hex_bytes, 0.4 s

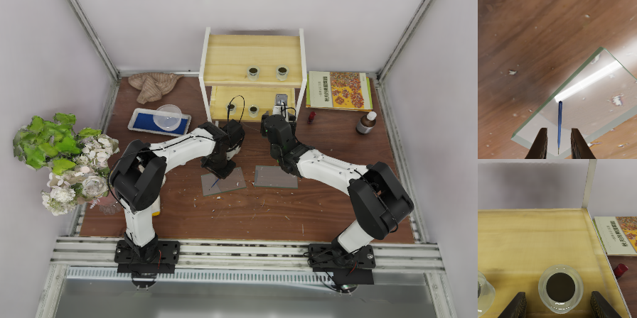R 110 769 558, 5 35 94, 100 0 -5, 59. L -85 908 411, -2 100 -1, 78 1 -62, 23. Camera 949, -2 89 46, 100 2 0

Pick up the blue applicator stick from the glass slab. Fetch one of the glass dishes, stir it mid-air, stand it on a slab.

81A7FD84A800800800614805800875800800800C3D
